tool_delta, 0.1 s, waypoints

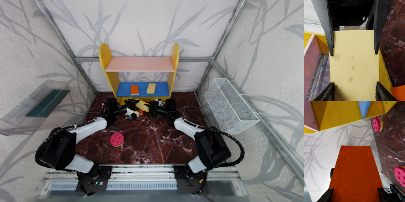R -45 559 407, -93 10 34, 1 97 -25, 56. L -98 566 435, 86 15 48, -2 96 -27, 56. Camera 799, 0 77 64, 100 0 0

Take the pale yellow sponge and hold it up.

R500499501500501502482 L504498501500502500482
